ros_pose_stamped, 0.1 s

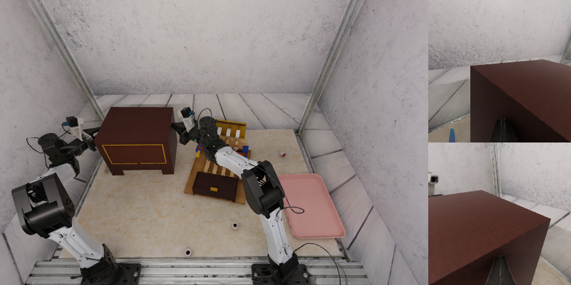R 496 104 293, 50 87 -1, 86 -50 -7, 0. L 476 404 291, 82 -58 2, -58 -81 11, 0. Camera -129 -73 881, 67 1 -74, 0 -100 -1
right_pose: {position: {x: 0.4959, y: 0.1038, z: 0.2929}, orientation: {x: -0.629, y: -0.334, z: -0.594, w: 0.374}}
right_gripper: {position: 0.0000}
left_pose: {position: {x: 0.4761, y: 0.4035, z: 0.2913}, orientation: {x: 0.677, y: -0.175, z: 0.668, w: 0.254}}
left_gripper: {position: 0.0000}

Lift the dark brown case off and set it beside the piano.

right_pose: {position: {x: 0.4941, y: 0.1127, z: 0.2313}, orientation: {x: -0.635, y: -0.339, z: -0.585, w: 0.374}}
left_pose: {position: {x: 0.4681, y: 0.4008, z: 0.2416}, orientation: {x: 0.671, y: -0.195, z: 0.660, w: 0.274}}
